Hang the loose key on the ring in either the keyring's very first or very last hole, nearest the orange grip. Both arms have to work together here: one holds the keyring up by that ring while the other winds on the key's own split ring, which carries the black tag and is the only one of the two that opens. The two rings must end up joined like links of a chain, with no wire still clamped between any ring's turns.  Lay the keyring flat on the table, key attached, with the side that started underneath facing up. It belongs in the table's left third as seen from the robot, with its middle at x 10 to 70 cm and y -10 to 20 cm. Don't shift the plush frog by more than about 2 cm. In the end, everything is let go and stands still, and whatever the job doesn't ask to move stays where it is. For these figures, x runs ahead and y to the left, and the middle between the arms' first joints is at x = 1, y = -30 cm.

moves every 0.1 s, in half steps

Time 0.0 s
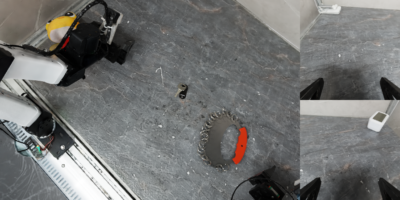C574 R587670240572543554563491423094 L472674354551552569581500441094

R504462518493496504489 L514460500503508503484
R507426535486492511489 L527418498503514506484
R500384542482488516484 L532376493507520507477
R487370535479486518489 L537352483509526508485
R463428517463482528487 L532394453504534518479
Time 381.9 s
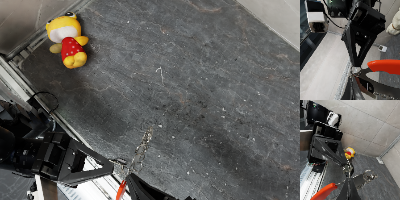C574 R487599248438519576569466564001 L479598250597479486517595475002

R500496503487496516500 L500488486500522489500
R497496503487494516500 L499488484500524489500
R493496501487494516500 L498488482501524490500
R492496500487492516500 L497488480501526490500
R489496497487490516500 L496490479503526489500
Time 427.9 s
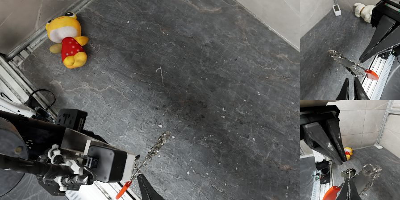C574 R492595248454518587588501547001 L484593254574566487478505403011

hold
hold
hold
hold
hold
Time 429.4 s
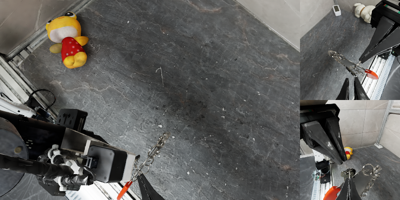C574 R492595248454519587588501547001 L484593254574566487478505403011

hold
hold
hold
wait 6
R500500500501506501500 L499498496497490494500
R500500500501512501500 L497496494494482489500
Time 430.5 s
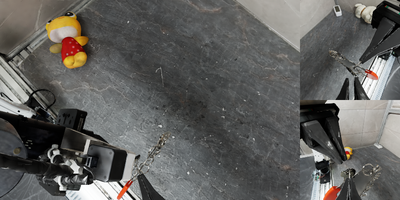C574 R492595248455519587589500546001 L484592254575565487479505402011

R500500500501516501500 L494494494493472484500
R501500499501520501500 L493498501491466483500
R506500500500524503500 L496498507490460482500
R510500501500524503500 L500500511491458480500
R513500501500526503500 L506504511496458479500
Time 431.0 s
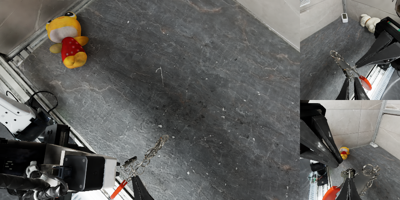C574 R490596247462519590592499539001 L482591251582557495493502400011

R514500503501526504500 L510508513500458477500
R511500503501524504500 L513512510503458477500
R511500503499524504500 L514514508504458476500
R510500504499520504500 L511514508506468483500
R510500504500518503500 L511516508507468482500
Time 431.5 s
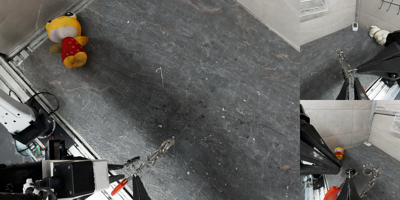C574 R490596247473519594596498528001 L484592250589544513515499401011

R510500501501520504500 L510514507507468482500
R507500501501516504500 L507516504508474486500
R506500503501512504500 L504516507510482493500
R507500504501508504500 L500514511508488497500
R504498501501506504500 L497512511510492499500
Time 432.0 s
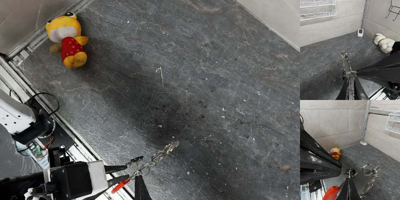C574 R491596247479519596598498522001 L485592250590538522526496403011

R503498500501504504500 L497514509510494501500
L496516507511496503500
L497516506511498503500
L499516504510498504500
L497510503507500504500
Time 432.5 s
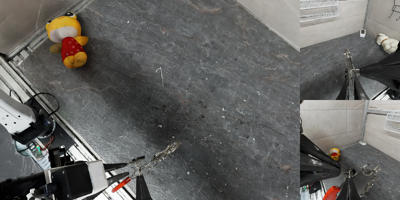C574 R491595247480518596598499520001 L485593251589537526528499404011

L499504501
hold
hold
hold
R500504500
R500504500
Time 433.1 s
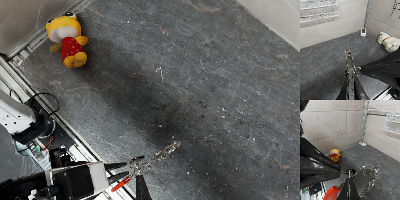C574 R491595247480518596598500520001 L485594251589537526528501404011

R500504500
R500504500
R500504500
R500504500
R500504500
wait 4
L504500501
L507500501
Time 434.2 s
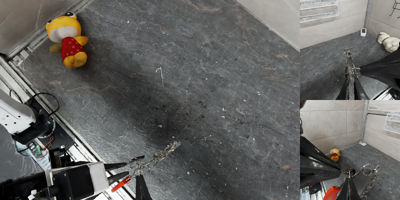C574 R491595247480518596598499520001 L485594251589537526528501404011

L511502503
L513504501
L514508503
L513512501
L508512500
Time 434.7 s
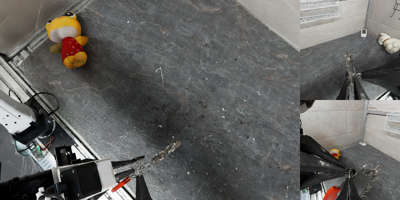C574 R491595247480518596598499520001 L487594252589537527528501404011

L506508497
L503506497
L501508499
L501508499
L501508499
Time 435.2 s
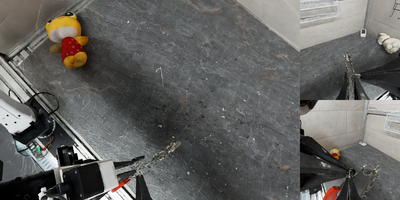C574 R491595247480518596598499520001 L487594251589537526527501404011

L501506499
hold
hold
hold
hold
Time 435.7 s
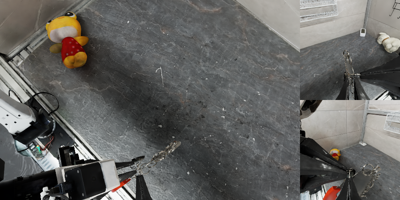C574 R491595247480518596598499520001 L488595251589537525527500404011

L499500501500500500495
L499500501500500500495
L500500500500500500495
hold
hold
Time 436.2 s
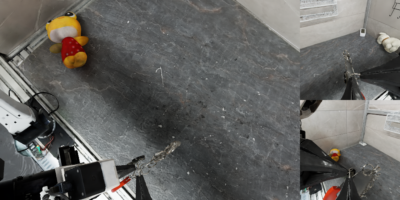C574 R491595247480518596598499520001 L487595251589537525527500404002

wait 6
L500500500501500499514
L500500500500500500514
L500500500500500500509
hold
hold
hold
L500502503
L500504503
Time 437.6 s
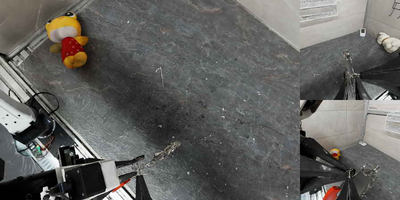C574 R491595247480518596598499520001 L488595251589537525527501404015

L501506504
L501508504
L503506503
L501506501
L501504499
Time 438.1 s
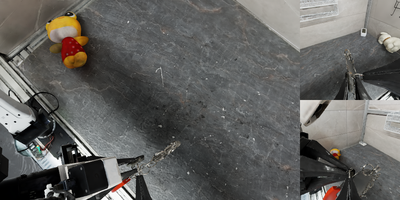C574 R491595247480518596598499520001 L488596252589537526527501404015

hold
hold
hold
hold
L497500497
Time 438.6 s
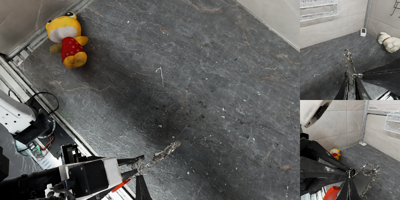C574 R491595247480518596598499520001 L488597252589537525527501404015

L496500496
L497500497500500500495
L496500499500500500495
L497500500500498500495
L497500500500498500495
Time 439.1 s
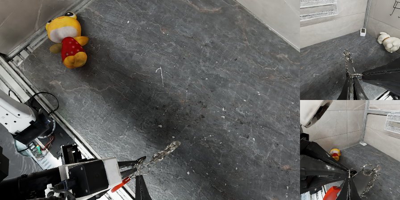C574 R491595247480518596598500521001 L488597252589537525527500404007

L497498500500498500495
L499498504503498500495
L499498507503496500495
L499498507503496500495
L499498507503498500507
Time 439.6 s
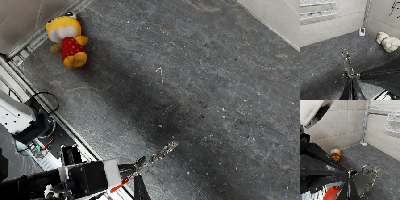C574 R491596247479518596598500521001 L488597251589538524526499404005

L499496507
L499496507
L497496506
L499496504
L499496504
L500496506
L499496504
L499496504
L499496504
L499496504
L500496503
L500496503
L500496503
L500496503
hold
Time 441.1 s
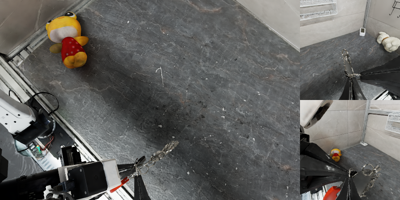C574 R491595247479518596598500521001 L488597251589538524526500404005

L499498501501498499514
L499498501501498499509
hold
R490502499499494501500 L504504487492504500500
R489502497499492501500 L506506483490506501500
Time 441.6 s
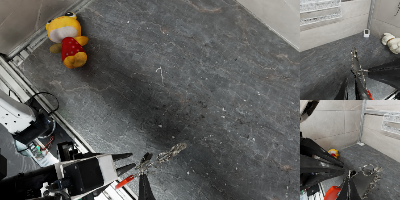C574 R493595248483518597599499517001 L487596254589535530530504405014

R489500497499492501500 L504506482490506501500
R489500497499492501500 L504506482490506501500
R489500497499494501500 L504504484492506506500
R493498499 L503502489493504507500
R496496499 L503500491496502510500
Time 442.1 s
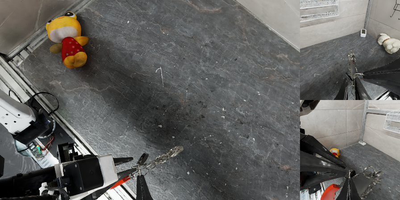C574 R491596247481519596598499520001 L487594252589537525528499404014

R499496501 L501504493499502513500
R500496500 L501512496503502514500
R500494500 L500516500506500511500
R500496500 L500518500506500508500
R501496501 L500516500506500506500
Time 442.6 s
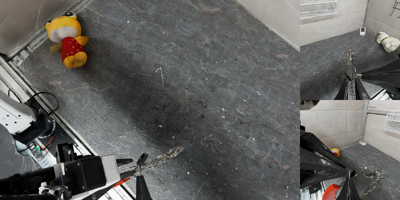C574 R491595247480518596598499520001 L487594252588540524527498404014

L501514499506500506500
L501514499506500506500
L501514499506500506500
L501510499
L501504501
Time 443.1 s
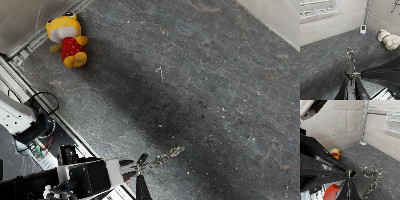C574 R491595247480518596598500520001 L487595251587542525527501404014

hold
hold
hold
hold
hold
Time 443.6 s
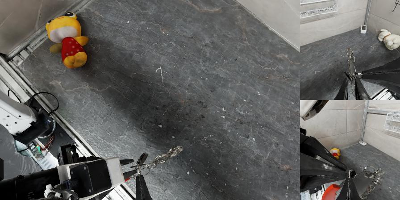C574 R491596247480519596598499520001 L487596252587542525527501404014

hold
hold
hold
hold
hold
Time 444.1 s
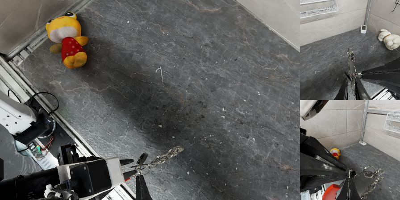C574 R491596247480519596598499520001 L487596252587542525527501404014

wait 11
L500500500500500497500
L503502500501500493500
L503502500503500491500
L503504503504500490500
L500496506501498490500
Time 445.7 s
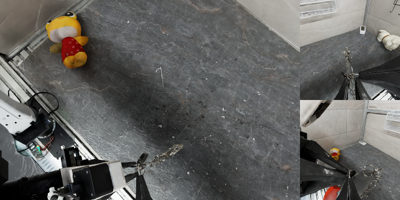C574 R491596247481519596598499520001 L488597251588540524526500403014

L497494509503498491500
L497494509503498494500
L497496511503496494500
L496496510
L497498506
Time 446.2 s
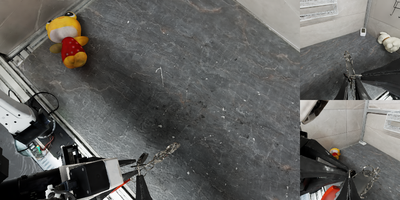C574 R491596247481519596598499520001 L488596252589538525527500404014

hold
hold
hold
hold
hold
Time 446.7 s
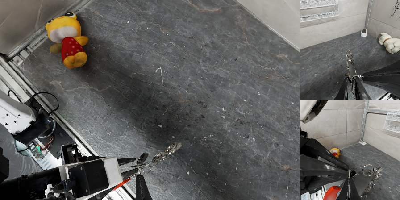C574 R491596247481519596598499520001 L488596252589537527528501404014

hold
L499500499499502501495
L500500500499502501495
hold
hold
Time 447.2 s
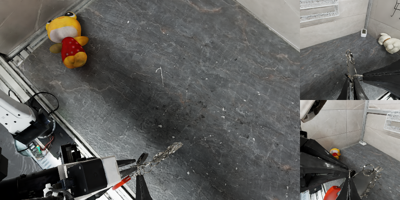C574 R491596247481519596598499520001 L488596252589537526528500404009

hold
hold
L501502496
L500502497
hold
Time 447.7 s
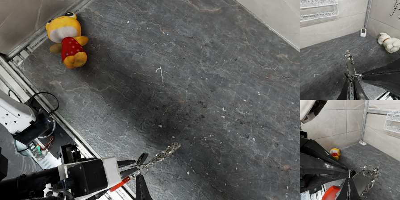C574 R491596247481519596598499520001 L488596252589537525527500404009

hold
hold
hold
hold
hold
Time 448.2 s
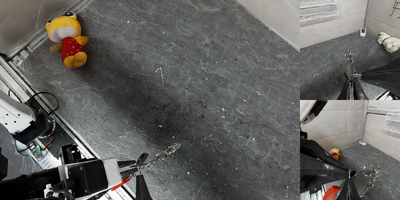C574 R491596247481519596598499520001 L488596252589537525527500404009

hold
hold
hold
hold
hold
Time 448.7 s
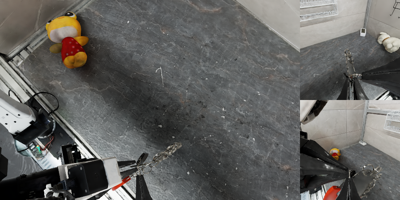C574 R491596247481519596598499520001 L488596252589537525527500404009

hold
hold
hold
hold
hold
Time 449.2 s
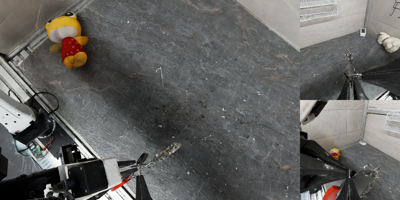C574 R491595247481518596598500520001 L488596252589537525527500404009

hold
hold
hold
hold
hold
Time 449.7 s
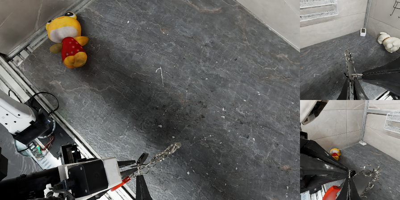C574 R491595247481518596598500520001 L488596252589537525527501404009

hold
hold
hold
hold
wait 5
L500500500500498500508
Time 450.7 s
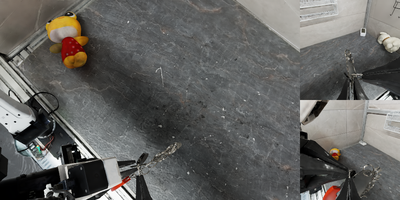C574 R491595247481518596598500520001 L488596252589537525527501404011

L500500500500498500508
L503500500
L503500500
hold
hold
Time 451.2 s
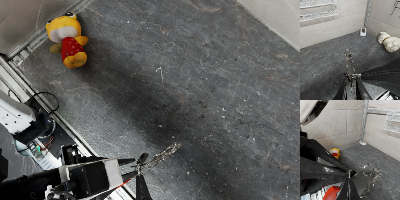C574 R491595247481518596598500520001 L488596252589538525527501404017

L501502501501500493500
L500502503503500489500
L500506503504500484500
L500506503507500482500
L501506501507500482500
